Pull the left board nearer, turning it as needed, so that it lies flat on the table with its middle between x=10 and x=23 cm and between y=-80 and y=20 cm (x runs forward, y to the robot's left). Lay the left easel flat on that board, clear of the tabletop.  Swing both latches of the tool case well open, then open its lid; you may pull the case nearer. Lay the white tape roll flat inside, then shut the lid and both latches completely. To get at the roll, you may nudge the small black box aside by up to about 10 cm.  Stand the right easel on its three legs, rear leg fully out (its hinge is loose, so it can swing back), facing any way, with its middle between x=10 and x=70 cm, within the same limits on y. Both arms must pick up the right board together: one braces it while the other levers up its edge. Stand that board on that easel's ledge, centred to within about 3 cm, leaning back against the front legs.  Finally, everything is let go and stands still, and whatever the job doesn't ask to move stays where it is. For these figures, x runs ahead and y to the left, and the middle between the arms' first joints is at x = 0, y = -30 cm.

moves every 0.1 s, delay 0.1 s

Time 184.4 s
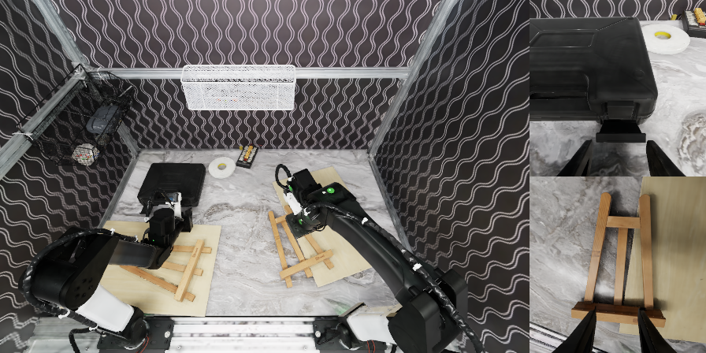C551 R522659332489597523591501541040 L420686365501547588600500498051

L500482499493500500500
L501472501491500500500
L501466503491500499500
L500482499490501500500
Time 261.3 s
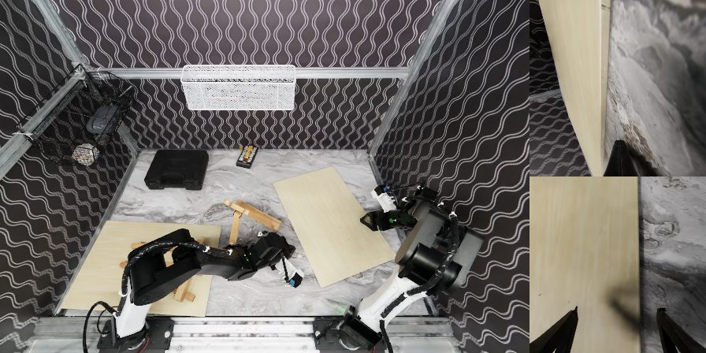C551 R595688355468583546593519531075 L523695330570558542450582471000

R498523496498500502500 L506506499
R497518496498500502500 L503506497
R497515495497500502500 L501506496
R496514495497500502500 L500506496
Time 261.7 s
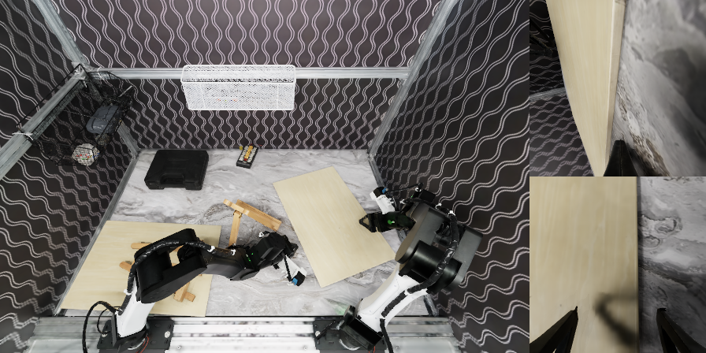C551 R595691356468583546593519531075 L525695331572555543453584472000

R496514494497500503500 L503506497
R496514494497500503500 L506506498
R492513493497500502500 L508505499
R489509493 L507505499
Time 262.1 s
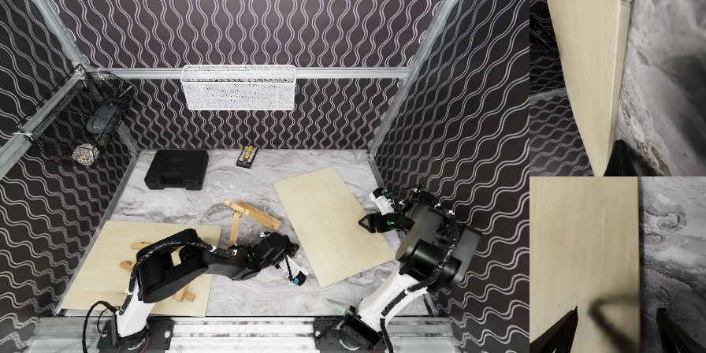C551 R595693355467583545593520531075 L526695332572554544453584473000

R486505493 L504505498
R482504492 L501505497
R479504491497500502500 L499505497
R479504489496501503500 L499505497
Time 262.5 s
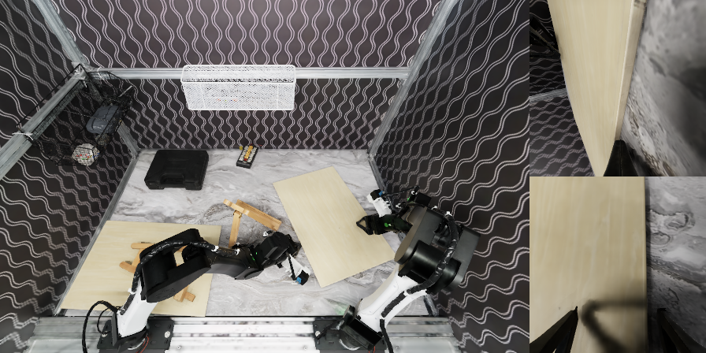C551 R593694355468582547593518532075 L528695332572554544453584473000

R484503489496501503500 L499505496
R488503490495501503500 L499505496
R489503490495501503500 L499505497
R489503490495501504500 L499505497
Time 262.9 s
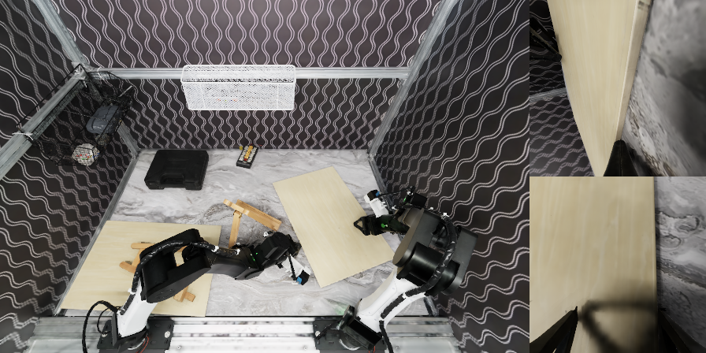C551 R591694355469582548593517532075 L528695332571554544453584472000

R489503490495501504500 L499505497
R489503490495501504500 L499505497
R489503490495501504500 L499505497
R490503490495500504500 L499505497
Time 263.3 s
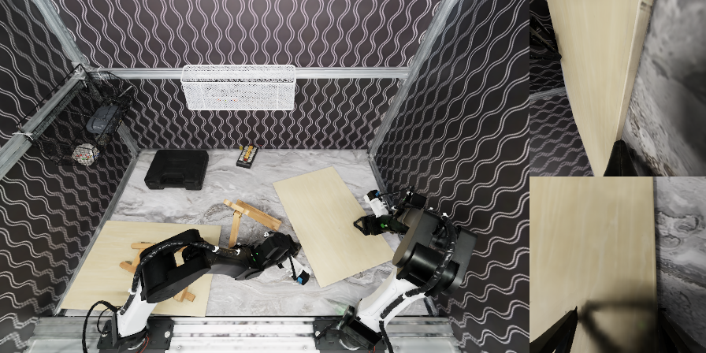C551 R591694355470582548593516532075 L528695332571554545454584471000

R490503490495500504500 L499505497
R490502490495500504500 L499505497
R490502490495500504500 L499505497
R490502491496500505500 L499505497
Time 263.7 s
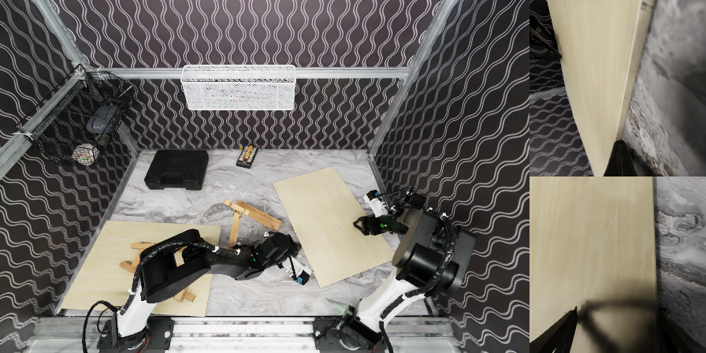C551 R591694355471583548594515531075 L528695332571554545454584471000

R490502492496499505500 L499505497
R490502493497499505500 L499505497
R490502493497499505500 L499505497
R490502493497499505500 L499504497
R490502493497499505500 L499504497
R490502493497499505500 L499505497
R490502493497499505500 L499504497
R490502493497499505500 L499505497
R490502493497499505500 L499505497
R490502493497499505500 L499504497
R488497492497499505500 L499504497
R486492492497499505500 L499505497
R486486492497499506500 L499505497
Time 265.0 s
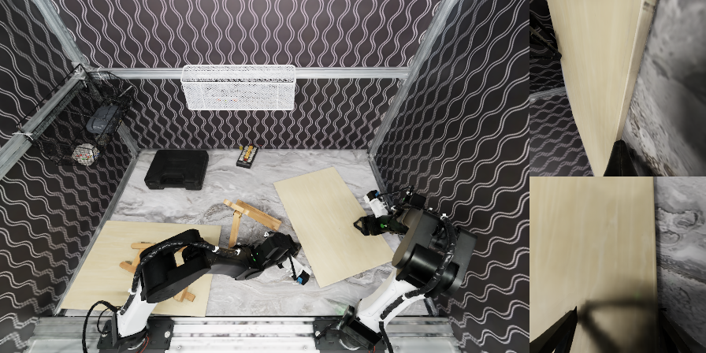C551 R591694354472584547594515530076 L528695332571554545454584471000

R485481494499498507500 L499505497
R483476497500497508500 L499504497
R483472499502497509500 L499504497
R481467499502497509500 L499505497
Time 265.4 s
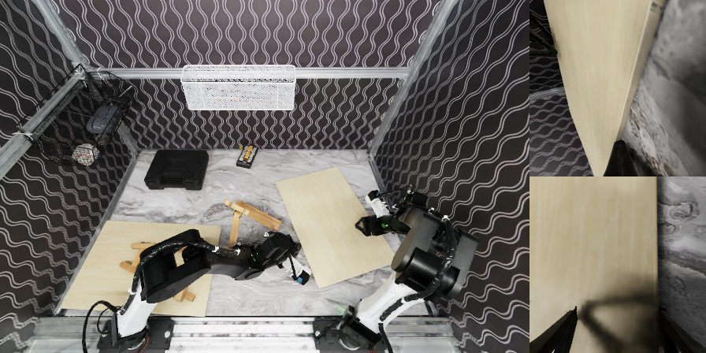C551 R592692352474586545595515528076 L528695332571554545454584471000

R480464498502497509500 L499504497
R479462498503497510500 L499504497
R478461498503497510500 L499505497
R476460497503496510500 L499505497
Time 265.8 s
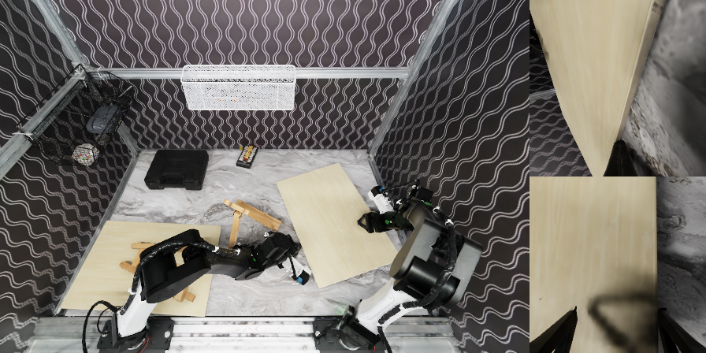C551 R591684352474586545595514527076 L528695332571554545454584471000

R474457497503496510500 L499504497
R471453496504496509500 L499505497
R468451496504496509500 L499505497
R464448495505496506491 L499505497
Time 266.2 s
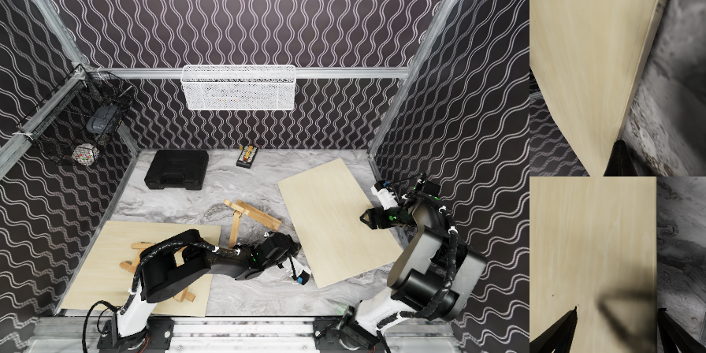C551 R590674350475585546595514527076 L528695332571554545454584471000

R461447493505496503491 L499504497
R457449490506496500489 L499504497
R454453487505496498494 L499504497
R452459484505496495492 L499505497
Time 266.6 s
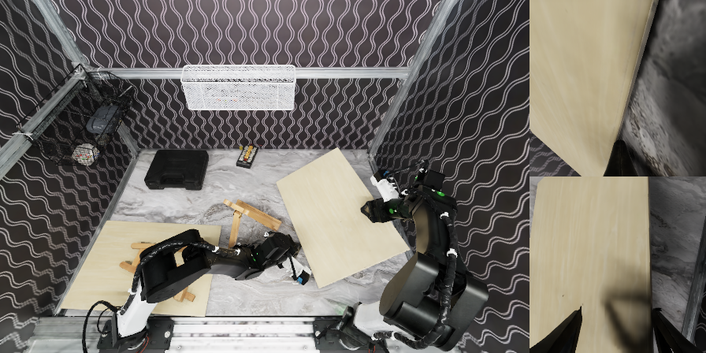C551 R583657350482582554596503528065 L528695332571554545454584471000

R452465482504497492494 L499505497
R452472480503498490492 L499504497
R453479479502499489494 L499504497
R455486479501500488492 L499504497
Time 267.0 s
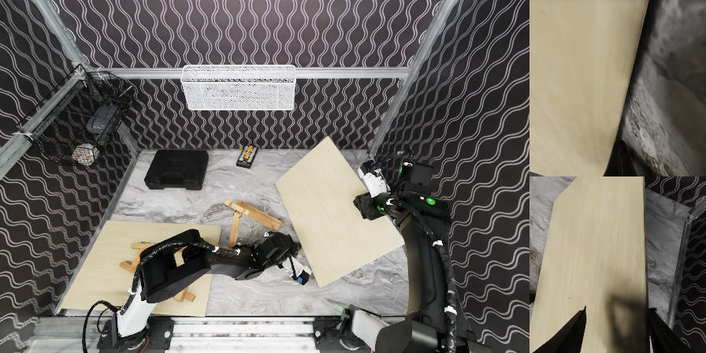C551 R570640347494577564594482530057 L528695332571554545454584471000

R457491479500501487494 L499504497
R459498479498502488500 L499504497
R462504480497504488500 L499504498
R478507486497506490500 L499505498
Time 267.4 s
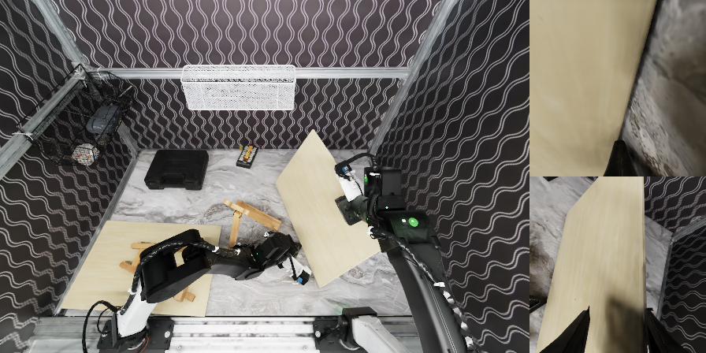C551 R554630341504569572588463530052 L528695332571555545454584471000

R479510486496506489500 L499504497
R476511485497506488500 L499504498
R480512487496505490500 L499504498
R479513487496506488500 L499504497
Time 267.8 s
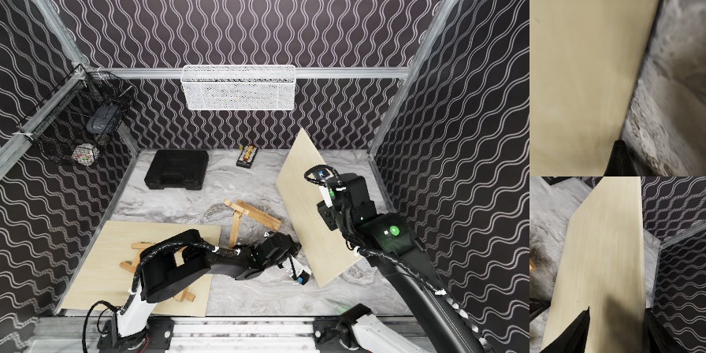C551 R543626338512563577583451527052 L528695332571555545454584471000

R477514487497507486500 L499504497
R480514488496505488500 L499504498
R479514488497505488500 L499504498
R478514488498505488500 L499504498
